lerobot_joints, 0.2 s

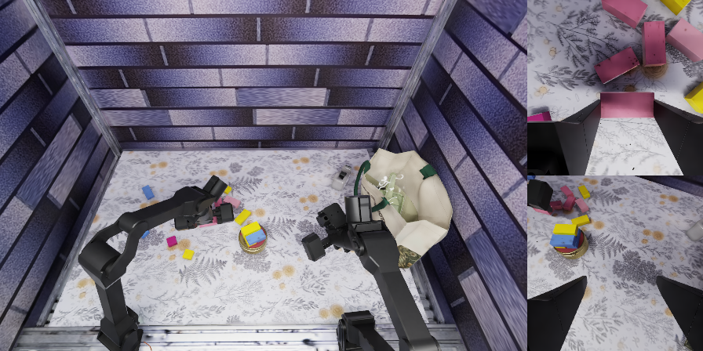R joints 5 55 49 -48 -16 -19, 249 -235 173, 54 33 -78, 50 -87 -2, 82. L joints -32 108 75 -43 -13 -42, 358 127 46, 32 7 -94, 20 -98 -1, 55. Camera -129 -65 888, 64 0 -77, -1 -100 0
{"right_j1.pos": 5.3, "right_j2.pos": 54.7, "right_j3.pos": 49.1, "right_j4.pos": -48.1, "right_j5.pos": -15.8, "right_j6.pos": -19.1, "right_grip.pos": 95, "left_j1.pos": -32.1, "left_j2.pos": 108.4, "left_j3.pos": 75.2, "left_j4.pos": -42.7, "left_j5.pos": -13.5, "left_j6.pos": -41.6, "left_grip.pos": 64}

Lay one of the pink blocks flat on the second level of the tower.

{"right_j1.pos": 5.3, "right_j2.pos": 54.7, "right_j3.pos": 49.1, "right_j4.pos": -48.1, "right_j5.pos": -15.8, "right_j6.pos": -19.1, "right_grip.pos": 95, "left_j1.pos": -39.8, "left_j2.pos": 109.5, "left_j3.pos": 86.2, "left_j4.pos": -55.8, "left_j5.pos": -15.9, "left_j6.pos": -53.1, "left_grip.pos": 58}
